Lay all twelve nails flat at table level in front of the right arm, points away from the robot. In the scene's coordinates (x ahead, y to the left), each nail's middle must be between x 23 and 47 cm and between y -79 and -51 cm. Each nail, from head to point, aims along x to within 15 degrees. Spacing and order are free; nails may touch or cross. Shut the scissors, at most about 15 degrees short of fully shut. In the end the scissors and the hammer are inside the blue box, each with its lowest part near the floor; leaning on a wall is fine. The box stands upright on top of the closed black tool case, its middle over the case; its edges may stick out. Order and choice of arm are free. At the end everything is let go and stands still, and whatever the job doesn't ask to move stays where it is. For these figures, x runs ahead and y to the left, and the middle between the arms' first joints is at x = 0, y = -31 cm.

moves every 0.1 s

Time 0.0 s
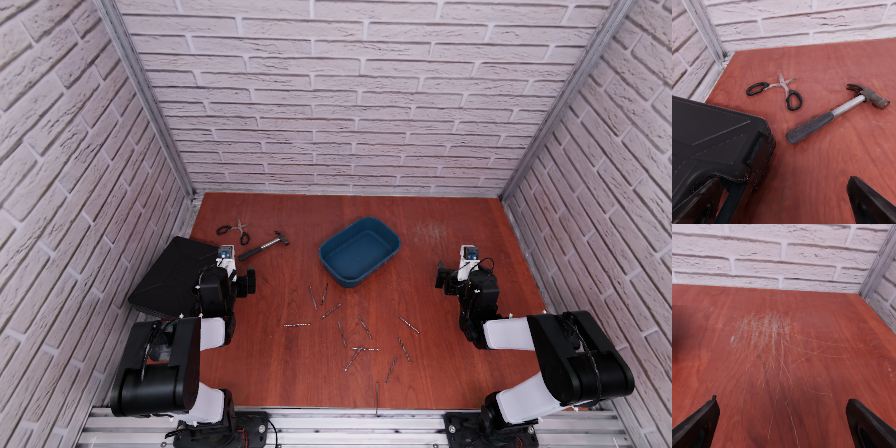C551 R598704374510538592599491493089 L432707373491544589600505507089

L499498503499501500489
L499496507497501500489
L497494514494503501494
L497490523493505501500
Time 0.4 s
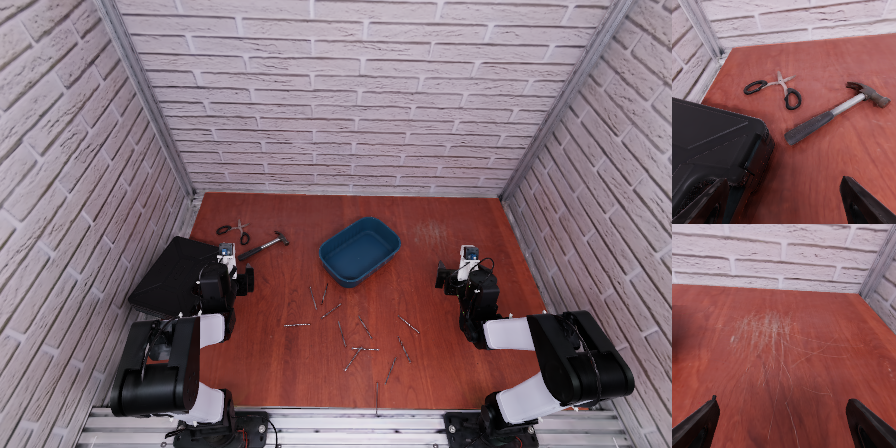C551 R598704374510538592599491493089 L432706376493547588600505506079

L494491529490506501500
L492499530486507501500
L493507530482508501500
L494510528481509501500
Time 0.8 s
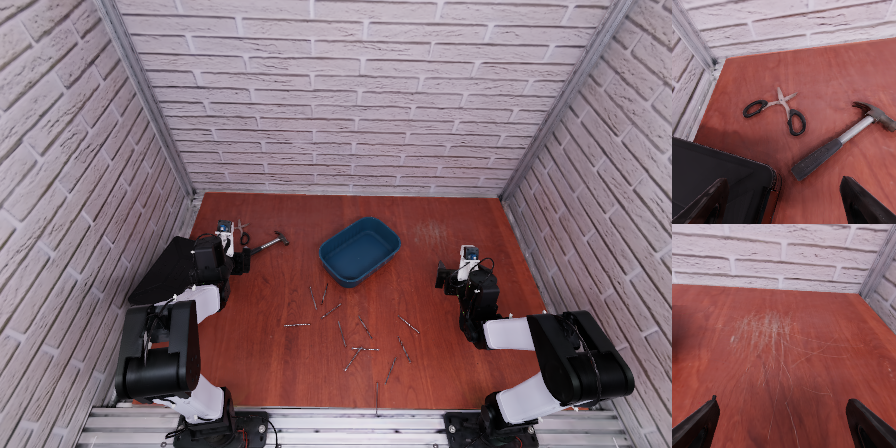C551 R598704374510538592599491493089 L430702387496554584600507500079

L494511526481510500500
L494511524481510500500
L494512523482510499500
L495512522482510499500
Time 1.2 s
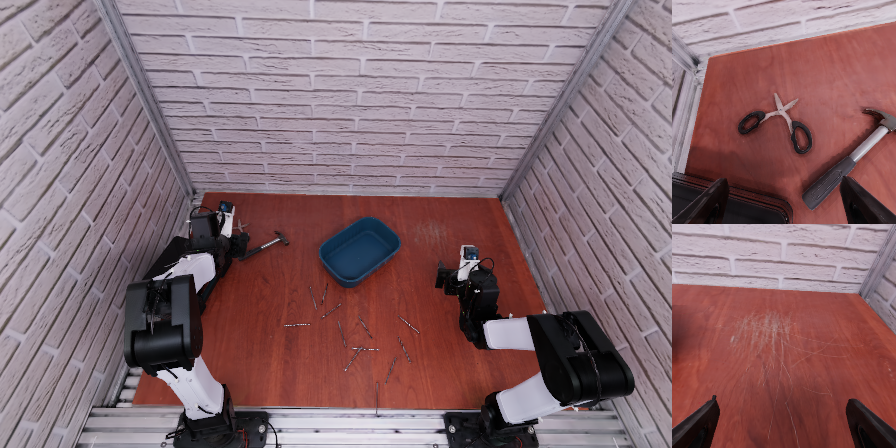C551 R598704374510538592599491493089 L427702398502566575599507491079

L496513520483510499500
L496513519484510499500
L496514517484510498500
L496515517485510498500
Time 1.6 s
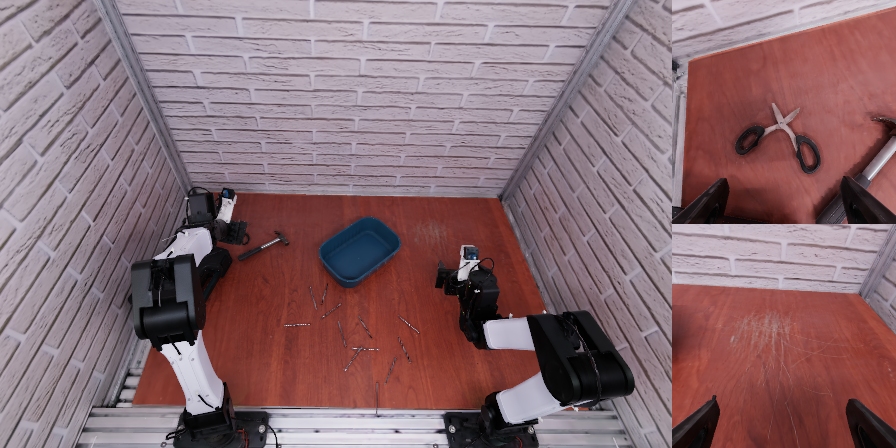C551 R598704374510538592599491493089 L425704408508574566598506481079

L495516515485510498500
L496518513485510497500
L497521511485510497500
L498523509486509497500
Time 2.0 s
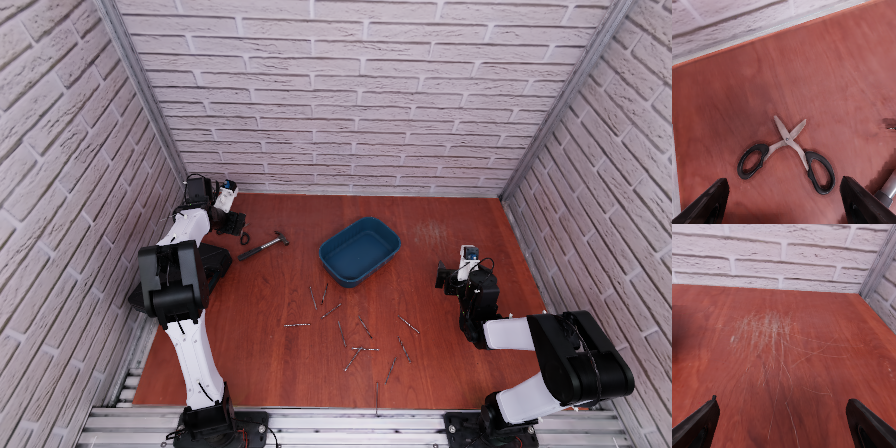C551 R598704374510538592599491493089 L423708416514581557596503473079

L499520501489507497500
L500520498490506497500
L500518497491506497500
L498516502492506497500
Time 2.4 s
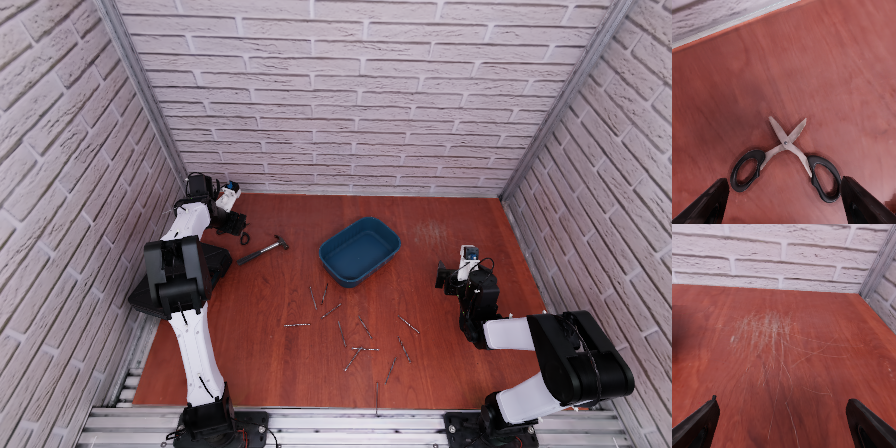C551 R598704374510538592599491493089 L423713417517585550595500468079

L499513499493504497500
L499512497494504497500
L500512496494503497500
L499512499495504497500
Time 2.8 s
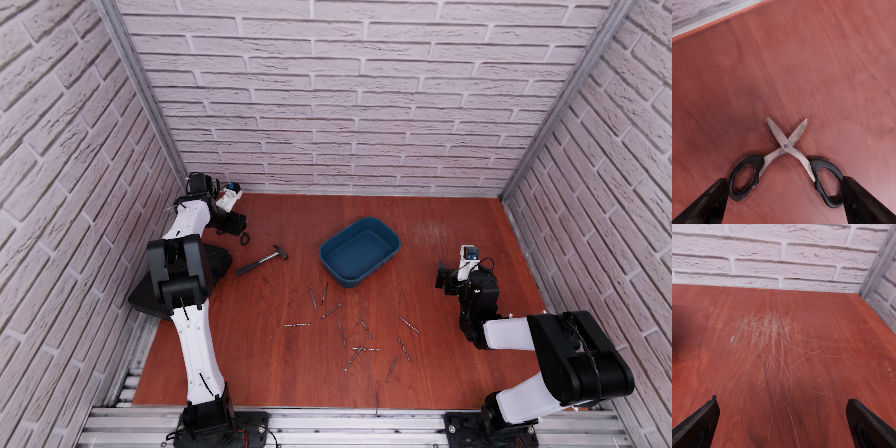C551 R598704374510538592599491493089 L423715418519587546594498465079

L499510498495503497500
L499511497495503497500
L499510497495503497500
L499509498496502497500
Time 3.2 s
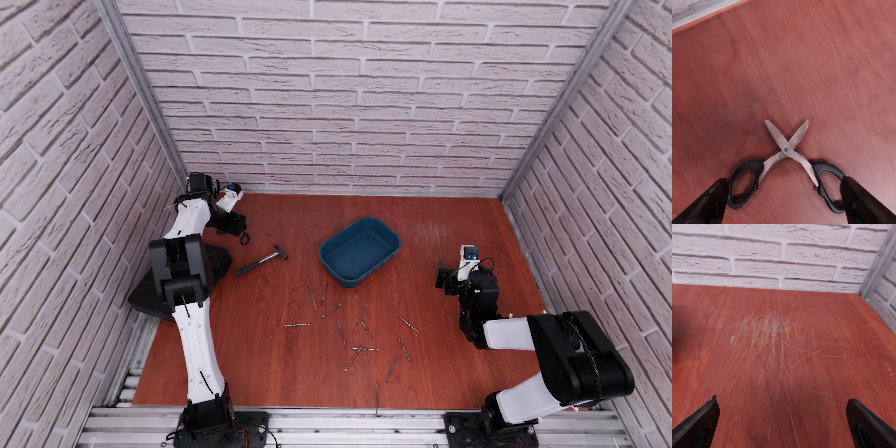C551 R598704374510538592599491493089 L423717419521588544593497463079

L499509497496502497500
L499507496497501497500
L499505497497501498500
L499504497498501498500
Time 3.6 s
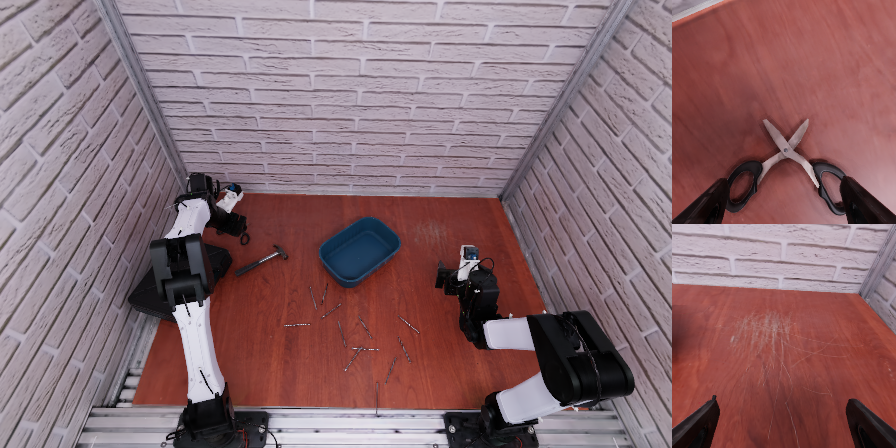C551 R598704374510538592599491493089 L423718419521588542592496462079

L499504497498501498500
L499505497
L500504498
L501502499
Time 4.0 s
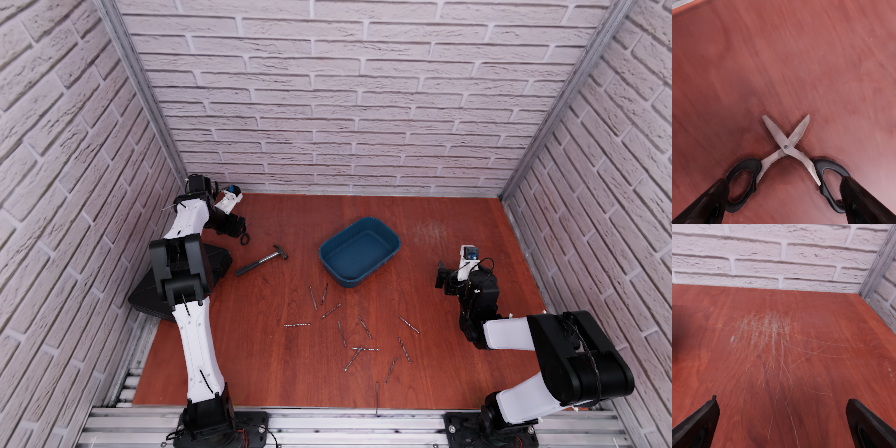C551 R598704374510538592599491493089 L423719418523588541592494462079

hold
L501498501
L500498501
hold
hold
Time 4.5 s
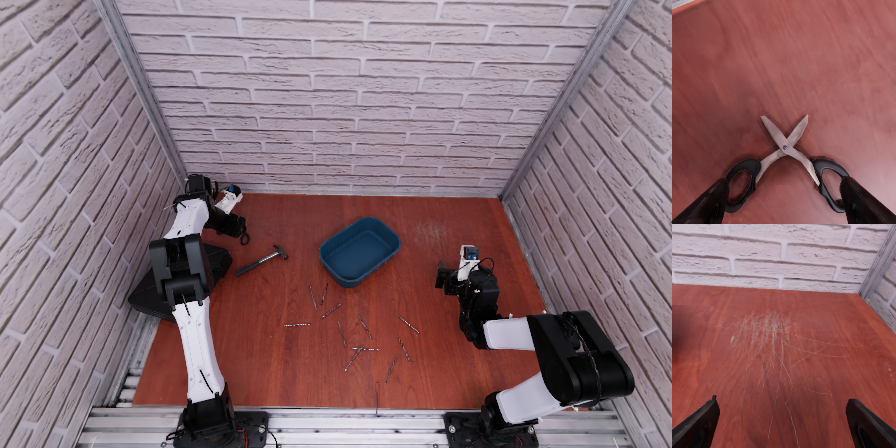C551 R598704374510538592599491493089 L423719418523588541592493462079

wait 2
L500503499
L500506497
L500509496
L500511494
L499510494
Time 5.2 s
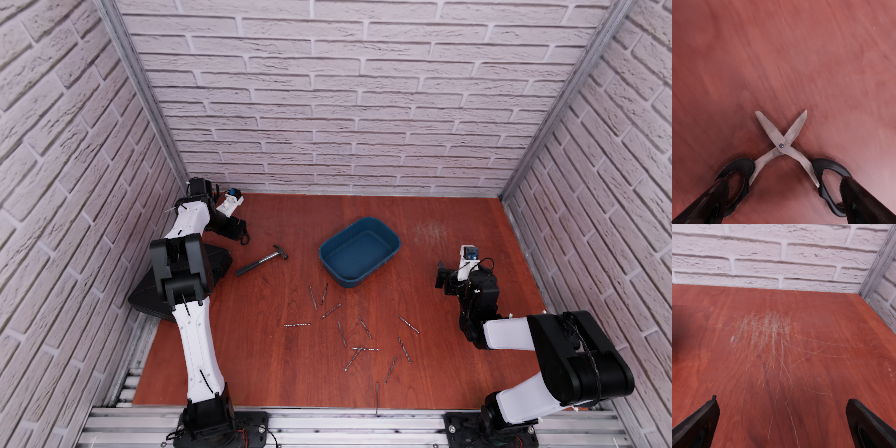C551 R598704374510538592599491493089 L423723416524589539592492462079

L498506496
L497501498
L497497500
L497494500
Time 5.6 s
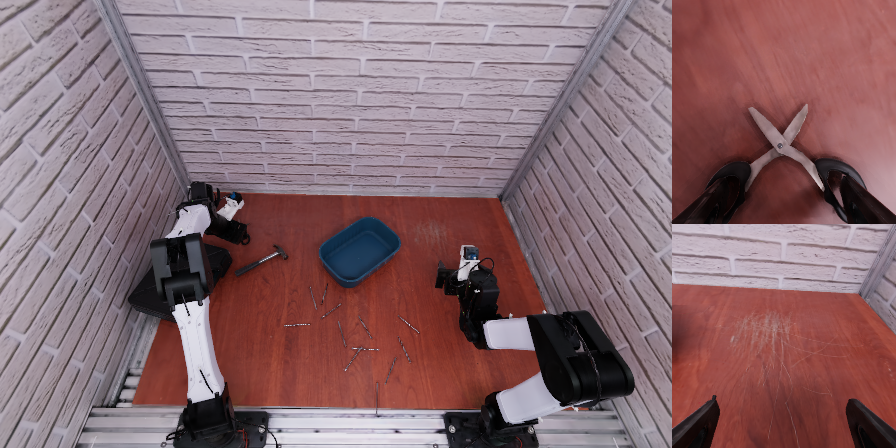C551 R598704374510538592599491493089 L423725416524589539592492461079

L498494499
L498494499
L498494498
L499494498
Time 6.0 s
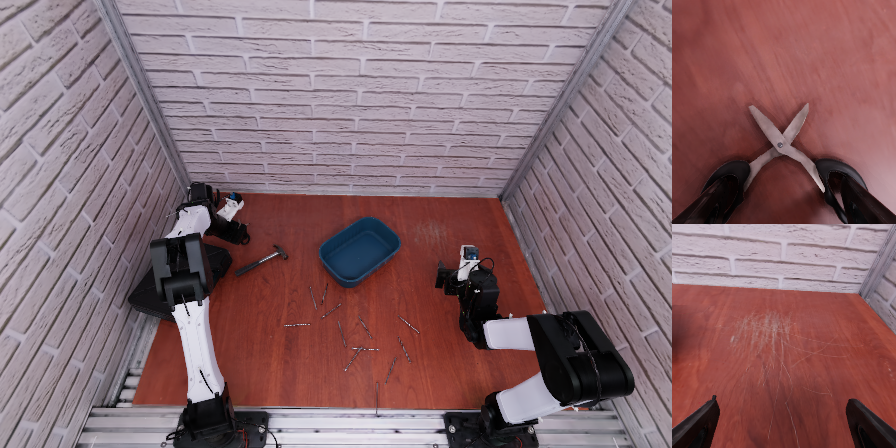C551 R598704374510538592599491493089 L423726416524589540592493461079

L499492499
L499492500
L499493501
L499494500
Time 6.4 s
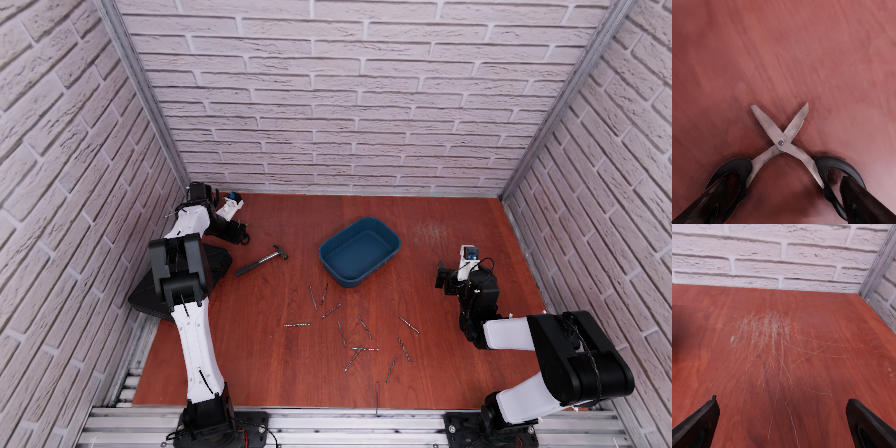C551 R598704374510538592599491493089 L423724416524588540592493461079

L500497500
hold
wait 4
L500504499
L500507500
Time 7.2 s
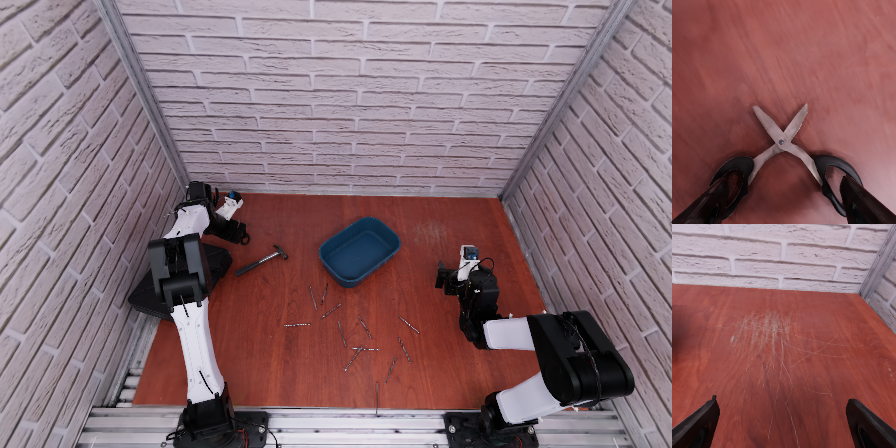C551 R598704374510538592599491493089 L423724415524588541592493461079

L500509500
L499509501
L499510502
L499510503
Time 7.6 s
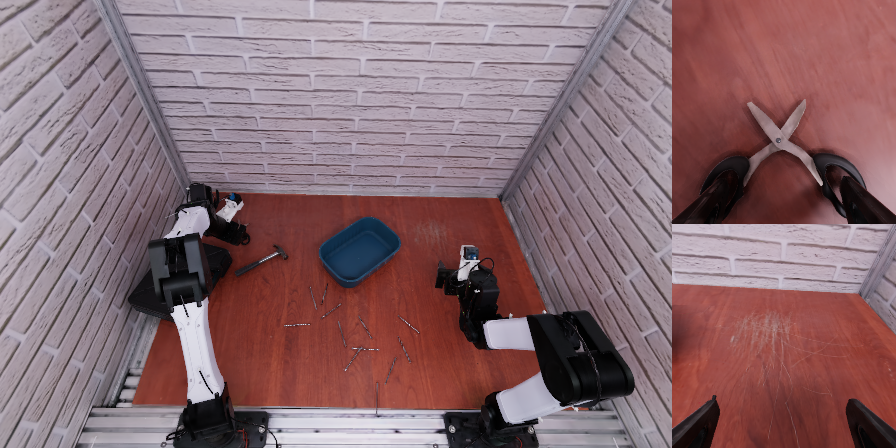C551 R598704374510538592599491493089 L423725415524589540592493461079

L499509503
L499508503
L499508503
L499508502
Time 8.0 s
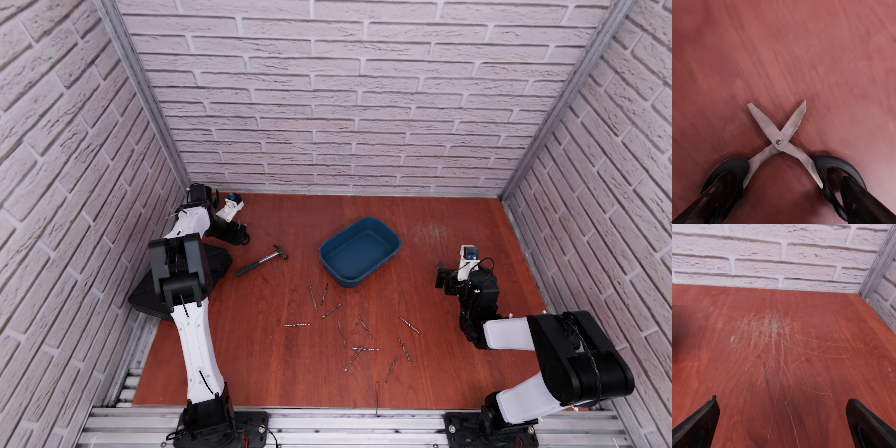C551 R598704374510538592599491493089 L423725415524588541592493461079

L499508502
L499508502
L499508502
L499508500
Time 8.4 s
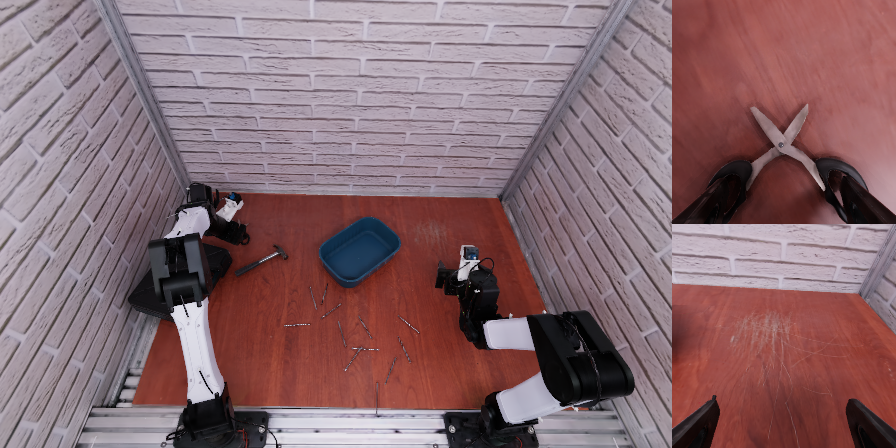C551 R598704374510538592599491493089 L423725416523588542592494461079

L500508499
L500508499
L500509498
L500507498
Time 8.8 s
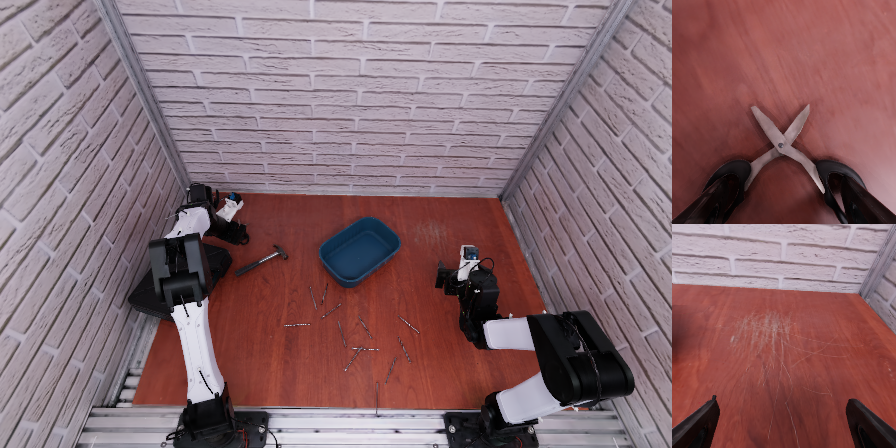C551 R598704374510538592599491493089 L423726416523588542592494461079

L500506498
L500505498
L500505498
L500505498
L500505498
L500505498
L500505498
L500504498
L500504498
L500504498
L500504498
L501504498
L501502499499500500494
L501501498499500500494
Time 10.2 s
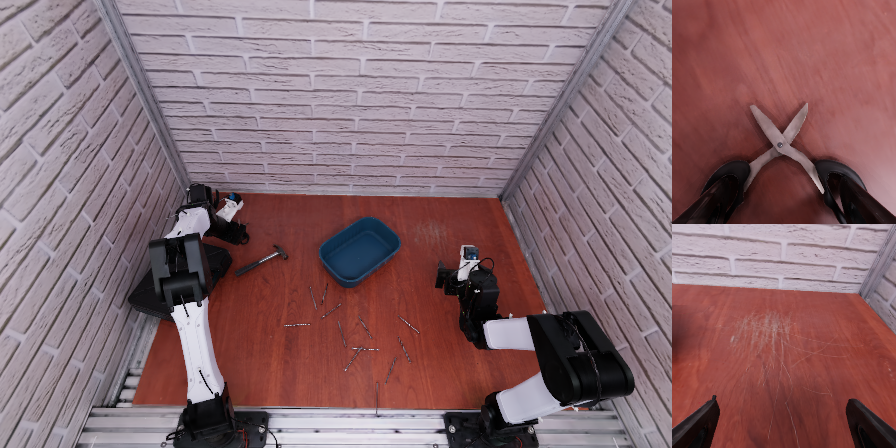C551 R598704374510538592599491493089 L423726416524588542592494461077

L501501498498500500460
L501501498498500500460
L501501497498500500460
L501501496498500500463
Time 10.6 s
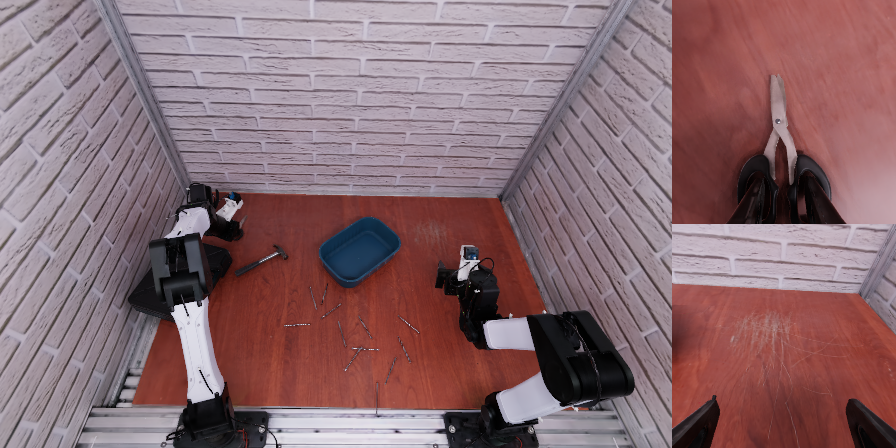C551 R598704374510538592599491493089 L422726417524587543592494461022

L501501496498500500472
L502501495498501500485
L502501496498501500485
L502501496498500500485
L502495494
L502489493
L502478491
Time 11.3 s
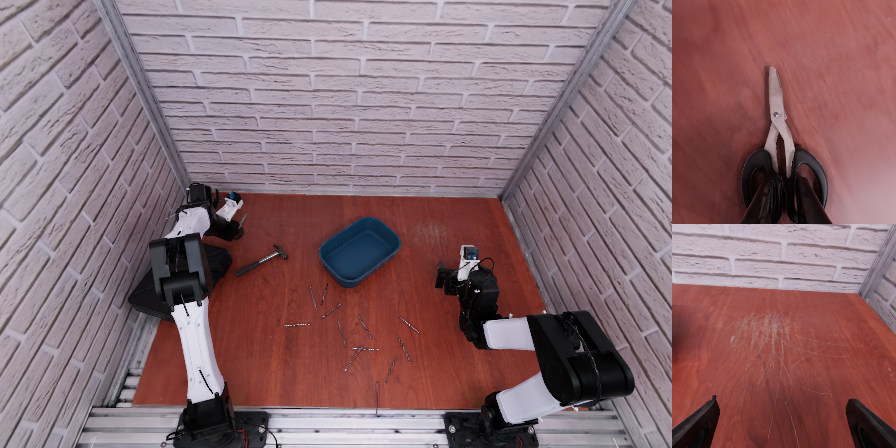C551 R598704374510538592599491493089 L422726417524587543592494462016

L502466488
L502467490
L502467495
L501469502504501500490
